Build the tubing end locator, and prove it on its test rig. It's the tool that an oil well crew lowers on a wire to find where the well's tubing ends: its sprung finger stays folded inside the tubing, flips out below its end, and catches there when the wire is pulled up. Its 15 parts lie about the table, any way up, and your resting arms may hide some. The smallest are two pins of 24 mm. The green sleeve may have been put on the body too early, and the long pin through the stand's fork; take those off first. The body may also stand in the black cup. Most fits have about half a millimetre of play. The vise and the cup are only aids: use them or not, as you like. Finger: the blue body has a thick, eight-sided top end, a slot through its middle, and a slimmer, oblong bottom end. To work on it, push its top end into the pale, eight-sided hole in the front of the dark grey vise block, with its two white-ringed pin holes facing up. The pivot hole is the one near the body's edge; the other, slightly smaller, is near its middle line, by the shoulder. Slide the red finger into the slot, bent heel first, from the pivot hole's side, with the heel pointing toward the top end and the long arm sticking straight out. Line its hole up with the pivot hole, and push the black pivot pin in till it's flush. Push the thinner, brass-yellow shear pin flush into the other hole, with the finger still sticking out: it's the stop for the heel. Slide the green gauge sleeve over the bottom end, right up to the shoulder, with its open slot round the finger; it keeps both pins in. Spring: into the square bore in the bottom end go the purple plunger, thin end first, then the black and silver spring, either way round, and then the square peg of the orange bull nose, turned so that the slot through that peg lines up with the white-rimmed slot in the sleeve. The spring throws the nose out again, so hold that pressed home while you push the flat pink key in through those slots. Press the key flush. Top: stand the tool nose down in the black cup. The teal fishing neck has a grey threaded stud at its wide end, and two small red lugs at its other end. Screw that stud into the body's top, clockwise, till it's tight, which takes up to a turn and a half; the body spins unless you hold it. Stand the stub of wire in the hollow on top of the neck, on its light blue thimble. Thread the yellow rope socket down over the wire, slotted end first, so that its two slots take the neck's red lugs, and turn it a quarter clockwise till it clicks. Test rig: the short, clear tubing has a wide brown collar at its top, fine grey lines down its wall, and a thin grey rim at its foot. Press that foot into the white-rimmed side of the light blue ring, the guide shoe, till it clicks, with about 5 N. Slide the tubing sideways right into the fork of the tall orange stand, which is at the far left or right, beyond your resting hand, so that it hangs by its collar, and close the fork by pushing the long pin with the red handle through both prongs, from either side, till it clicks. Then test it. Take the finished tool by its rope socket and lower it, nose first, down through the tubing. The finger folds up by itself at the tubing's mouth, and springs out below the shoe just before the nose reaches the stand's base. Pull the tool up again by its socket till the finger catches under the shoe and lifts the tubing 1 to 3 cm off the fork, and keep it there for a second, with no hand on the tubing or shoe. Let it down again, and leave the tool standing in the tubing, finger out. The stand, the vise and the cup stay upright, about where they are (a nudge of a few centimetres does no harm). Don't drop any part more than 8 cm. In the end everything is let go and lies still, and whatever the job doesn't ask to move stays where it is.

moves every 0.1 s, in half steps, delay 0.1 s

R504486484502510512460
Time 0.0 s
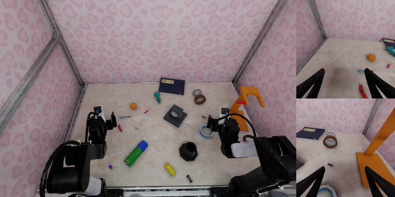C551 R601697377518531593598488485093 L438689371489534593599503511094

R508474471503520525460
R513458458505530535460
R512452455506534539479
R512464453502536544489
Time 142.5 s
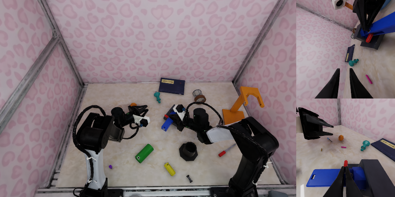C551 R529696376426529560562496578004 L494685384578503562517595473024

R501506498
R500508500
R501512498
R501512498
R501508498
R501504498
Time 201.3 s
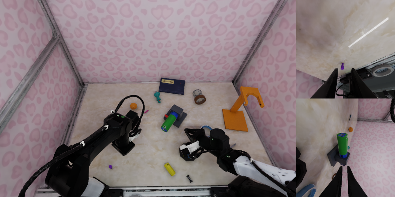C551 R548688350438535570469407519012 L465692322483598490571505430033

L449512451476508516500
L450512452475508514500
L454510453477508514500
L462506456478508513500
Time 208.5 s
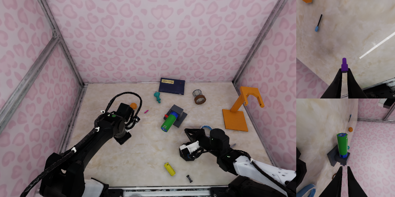C551 R548688350438535570469407519012 L464686342490596526562527427013

L577382620548500457490
L579378614549500455490
L582384600548502450490
L586388591549502449490
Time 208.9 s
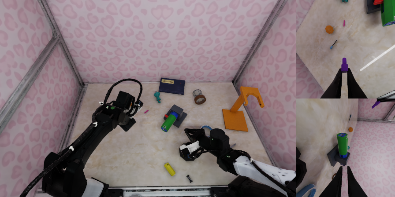C551 R548688350438535570469407519012 L472673356505590543568529432013

L590404571550504447490
L594408555552504446490
L596430528551504443490
L595448506549506442490
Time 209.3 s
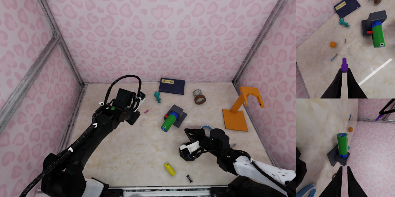C551 R548688350438535570469407519012 L481668362520580556574525438013

L586460496546506445490
L576460499544504449490
L563446508541504456490
L554440511539502462490
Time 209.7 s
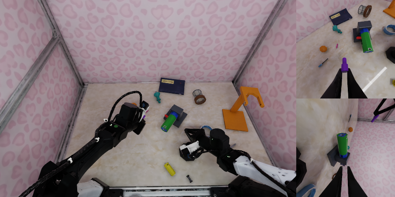C551 R548688350438535570469407519012 L489676355533571562577518439013

L547436512538502466490
L544442509534502469490
L533440515529502475490
L529438518529502477490
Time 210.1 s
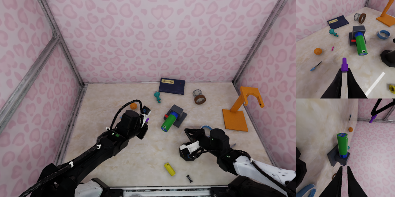C551 R548688350438535570469407519012 L493678353540564566578515439013

L527438518528502479490
L528446511527502481490
L527450507525502480490
L527448509525502480490
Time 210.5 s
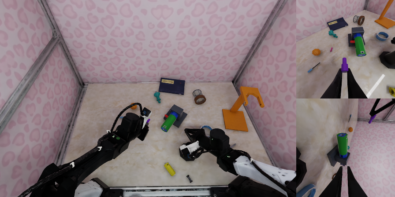C551 R548688350438535570469407519012 L495680352542561567578513439013

L526446511525502480490
L524440514525502480490
L523436518525502482490
L520434519524502484490
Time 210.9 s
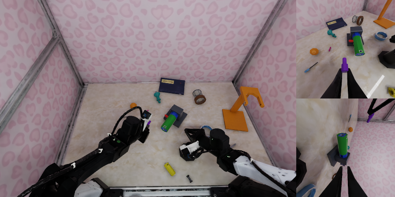C551 R548688350438535570469407519012 L495682350543560568578513439013

L520436519524502484490
L520438519523502486490
L520438519521502485490
L517444516520502487490
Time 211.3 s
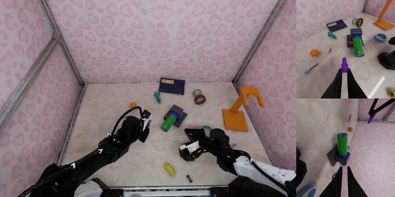C551 R548688350438535570469407519012 L496680351544557569579513440013

L514452514517502490490
L513464512513500490490
L507476509509500495490
L504486506
